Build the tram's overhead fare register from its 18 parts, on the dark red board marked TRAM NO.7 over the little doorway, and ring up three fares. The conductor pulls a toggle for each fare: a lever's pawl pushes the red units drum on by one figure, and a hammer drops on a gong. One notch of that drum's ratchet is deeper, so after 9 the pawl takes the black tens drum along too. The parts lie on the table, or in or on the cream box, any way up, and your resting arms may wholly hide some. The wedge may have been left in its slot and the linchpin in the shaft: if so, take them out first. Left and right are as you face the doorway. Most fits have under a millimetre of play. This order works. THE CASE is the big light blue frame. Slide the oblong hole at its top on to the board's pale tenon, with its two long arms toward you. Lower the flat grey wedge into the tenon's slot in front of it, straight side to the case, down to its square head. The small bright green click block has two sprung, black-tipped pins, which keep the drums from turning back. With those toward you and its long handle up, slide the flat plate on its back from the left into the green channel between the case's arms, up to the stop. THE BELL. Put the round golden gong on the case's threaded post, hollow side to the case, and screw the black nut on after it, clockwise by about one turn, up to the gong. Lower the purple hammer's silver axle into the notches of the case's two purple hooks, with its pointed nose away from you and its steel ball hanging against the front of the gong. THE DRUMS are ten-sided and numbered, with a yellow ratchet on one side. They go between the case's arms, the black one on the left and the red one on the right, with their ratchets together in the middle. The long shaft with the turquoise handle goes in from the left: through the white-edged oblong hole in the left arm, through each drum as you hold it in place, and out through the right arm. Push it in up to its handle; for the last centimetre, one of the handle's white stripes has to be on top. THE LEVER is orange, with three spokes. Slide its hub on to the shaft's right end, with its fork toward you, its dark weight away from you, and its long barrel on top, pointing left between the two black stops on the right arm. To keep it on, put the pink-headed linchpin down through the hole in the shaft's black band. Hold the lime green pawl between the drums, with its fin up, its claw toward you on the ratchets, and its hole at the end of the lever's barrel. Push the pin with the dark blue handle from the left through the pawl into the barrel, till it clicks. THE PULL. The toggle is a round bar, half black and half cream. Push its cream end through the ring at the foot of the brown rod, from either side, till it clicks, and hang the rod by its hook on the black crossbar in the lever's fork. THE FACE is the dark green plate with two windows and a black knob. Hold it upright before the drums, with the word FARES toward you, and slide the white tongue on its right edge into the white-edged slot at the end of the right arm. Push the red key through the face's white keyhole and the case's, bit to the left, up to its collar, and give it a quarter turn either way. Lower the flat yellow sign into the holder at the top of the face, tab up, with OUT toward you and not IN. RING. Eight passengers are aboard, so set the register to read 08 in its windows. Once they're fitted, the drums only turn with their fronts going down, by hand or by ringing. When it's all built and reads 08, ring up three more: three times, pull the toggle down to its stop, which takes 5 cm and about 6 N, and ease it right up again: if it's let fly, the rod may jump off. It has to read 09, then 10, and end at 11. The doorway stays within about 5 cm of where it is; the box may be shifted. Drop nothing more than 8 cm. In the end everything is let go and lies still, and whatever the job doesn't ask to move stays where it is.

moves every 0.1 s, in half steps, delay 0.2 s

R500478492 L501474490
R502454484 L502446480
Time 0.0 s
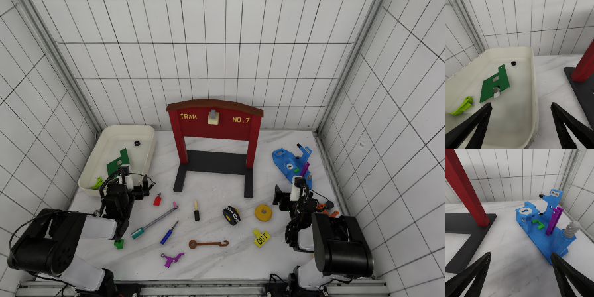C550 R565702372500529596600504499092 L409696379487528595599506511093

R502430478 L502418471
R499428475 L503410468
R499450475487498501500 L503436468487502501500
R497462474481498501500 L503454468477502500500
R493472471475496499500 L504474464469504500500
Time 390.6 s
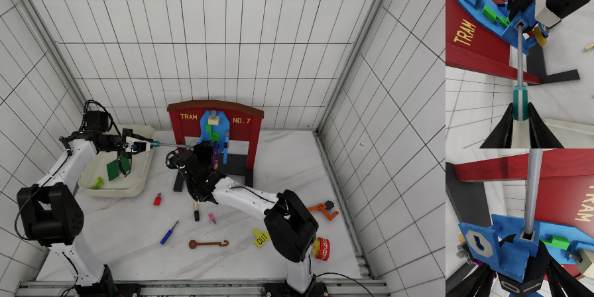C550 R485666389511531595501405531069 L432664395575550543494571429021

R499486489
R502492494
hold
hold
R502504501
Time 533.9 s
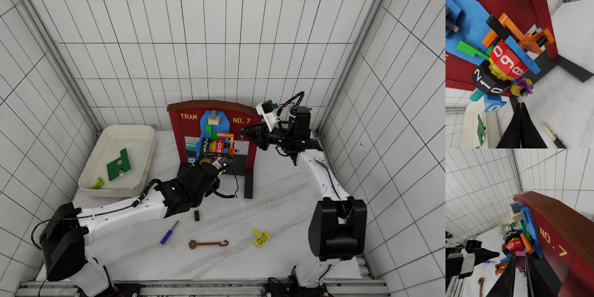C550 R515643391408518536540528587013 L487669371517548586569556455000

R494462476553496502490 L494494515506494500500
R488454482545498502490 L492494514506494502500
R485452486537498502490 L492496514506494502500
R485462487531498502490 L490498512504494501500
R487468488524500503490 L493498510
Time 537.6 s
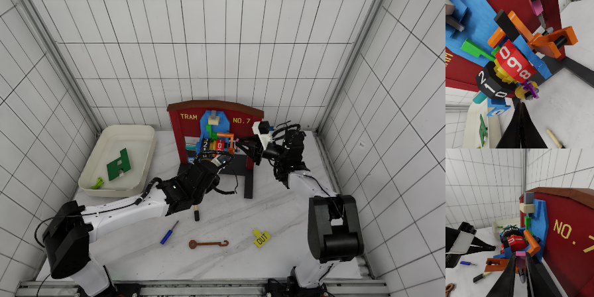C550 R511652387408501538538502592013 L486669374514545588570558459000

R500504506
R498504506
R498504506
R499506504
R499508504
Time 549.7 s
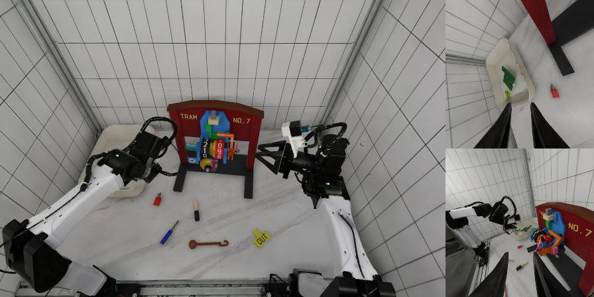C550 R524630358407503536536528589036 L429665374474573563573558463029

R500530500464520502500 L441524504475492501500
R499536498458524503500 L424524512471488500500
R500530500466518501500 L445522505477490500500
R501532502466520501500 L448526502476492497500
R500538506465522499500 L444530501474492495500
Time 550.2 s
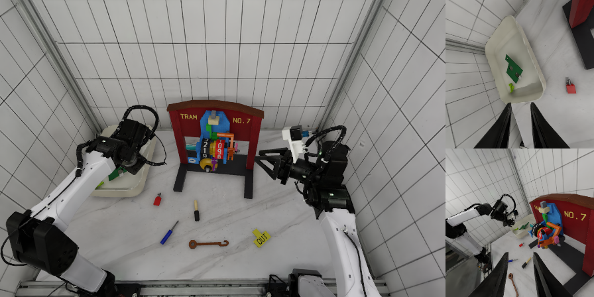C550 R524631354412509546546540579036 L414666378467580551577554465029

R498542506463524500500 L428530511471488494500
R500534506469520500500 L445528505476490495500
R501536511469522498500 L452534501475492493500
R498542514468524497500 L449538498474492491500
R496546513466526495500 L436538507472488490500
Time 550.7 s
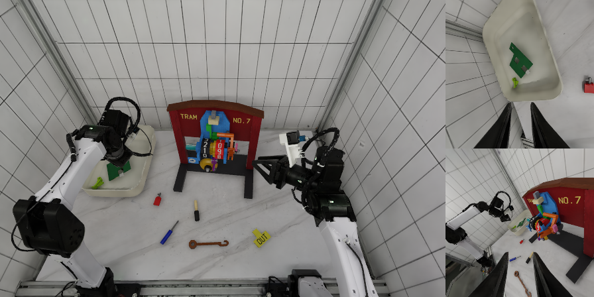C550 R523634353417516553553550568036 L401669382465585540581548468029

R501534513474520497500 L448536502477490494500
R501538517474524495500 L455542498475490491500
R498540520473526492500 L455546498474488489500
R490546520471528492500 L442550507473486486500
R498536520477524494500 L452546499476488489500
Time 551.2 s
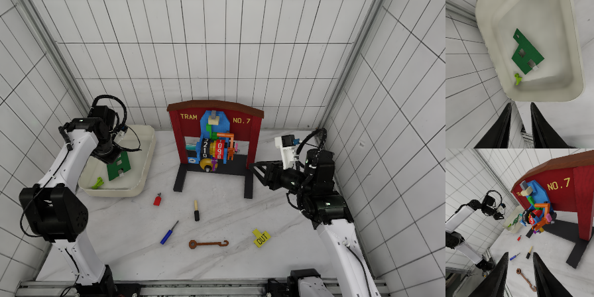C550 R521641353424528559562558553036 L389674385467590527586541470029

R497536526477526492500 L458556493475488487500
R491542533477528492500 L464560494475488487500
R480546534476530489500 L456568502473484484500
R491532531481526493500 L468558495477486487500
R483532537486532490500 L472566490475486487500
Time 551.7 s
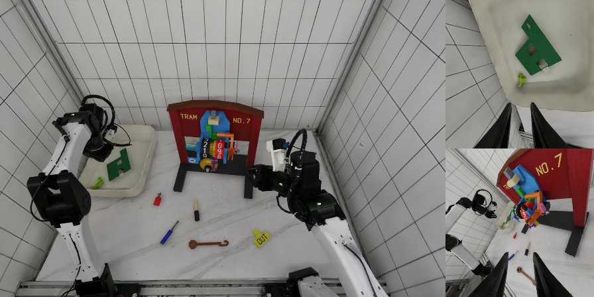C550 R517649354432540562570560538036 L377681390470594515591533476029

R468532541489538489500 L478568488473484486500
R466524538492532492500 L486556492478486488500
R459514543498536493500 L487562486478484488500
R456500548505540497500 L494560478476486489500
R453490541509532498500 L500544484482488491500
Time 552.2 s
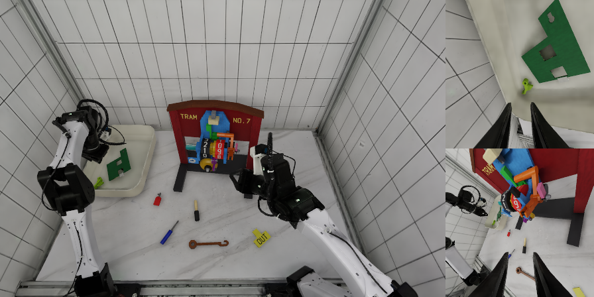C550 R510659356444554563579557522036 L368692394474596505595527481029

R447490535512532503500 L505532483486492492500
R445488533515536504500 L509524475485494494500
R453482528515530506500 L508516477487494494500
R444482522516528509500 L508516479489494495500
R441478517519530514500 L508516479489496495500
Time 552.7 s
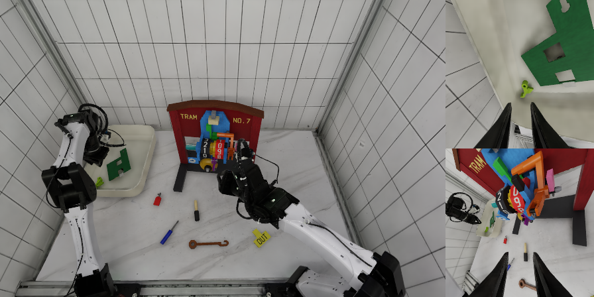C550 R498664357455556570584553512036 L367696394476597500596524484029

R431478510521530514500 L505518481489496495500
R423480499520528516500 L504516485490498497500
R429478495522530519500 L503514490492498498500
R428476490521528520500 L502508494
R447476496519526520500
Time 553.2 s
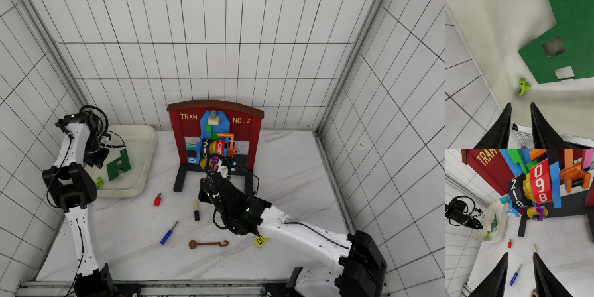C550 R485666354461550577584553508036 L368698392478597495597521485029

R457476496517524521500
R464476494515522521500 L499496502
R461480489514520518500 L499496502
R463486490512516516500 L499496502
R472486496511516513500 L499496502
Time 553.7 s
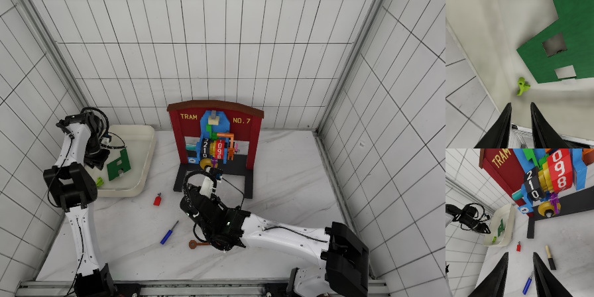C550 R474666349464540584581559506036 L368699391478597494597520485029

R480484498509514513500
R480486498507512510500
R480488497507510510500
R478490496507510510500
R480492497506510510500
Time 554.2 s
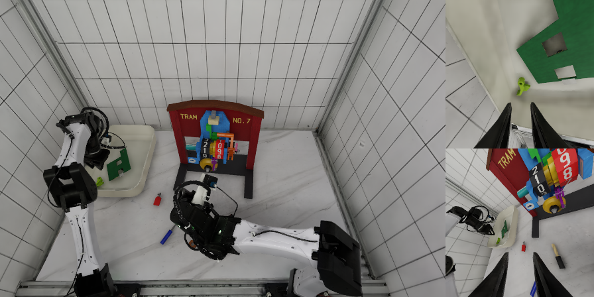C550 R470665346465536587578562506036 L368699391478597494597520485029

R480496497506510508500
R484496500504508507500
R487492503505508505500
R490492506503508505500
R490492507503508505500
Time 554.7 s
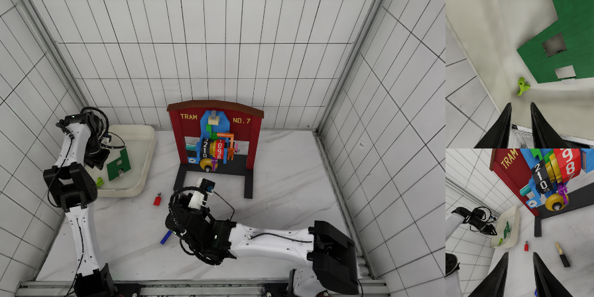C550 R468665344466533588577564506036 L368699391478597494597521485029

R490494506503506505500
R490496506503506503500
R493498504
R495496503
R498494501
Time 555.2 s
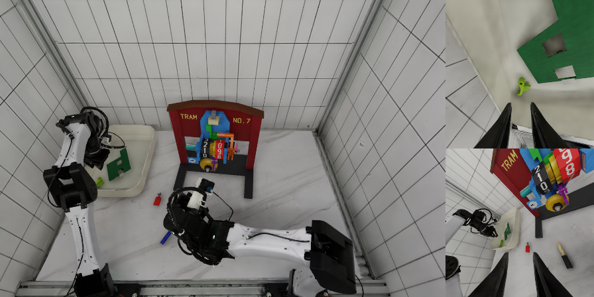C550 R467665344467532589576565505036 L368699391478597494597521485029

R499496502
hold
hold
hold
hold
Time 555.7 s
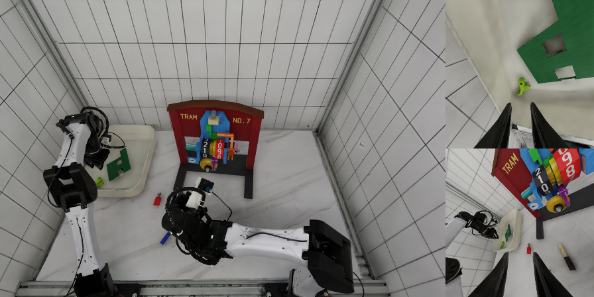C550 R467664345468530590575566504036 L368699391478597494597521485029

L502506501501502502500
L504512499
L504518499
L503508503505502505500
L502498507510502509500
L502494507510504509500
L494492507510502509500
L489492509510500509500
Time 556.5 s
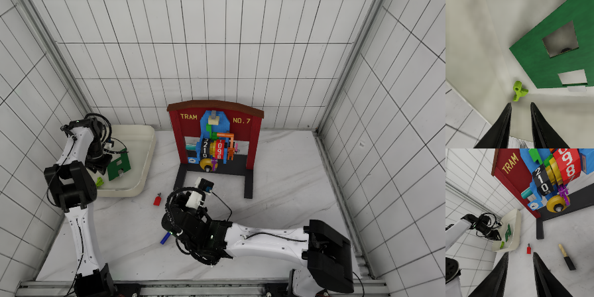C550 R467664345468530590575566504036 L368706389479597490597519484029

L490494507510500507500
L490496506509502507500
L493496504509502507500
L490494506509502507500
L488494505507502506500
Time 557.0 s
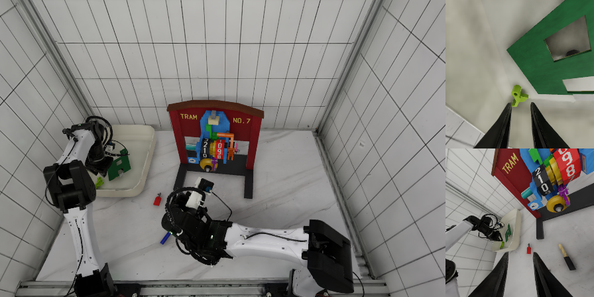C550 R467664345468530590575566504036 L368709389478597491597520485029

L486494504507502506500
L487492503507502506500
L487496501505500505500
L488496499505500505500
L489494501507500506500
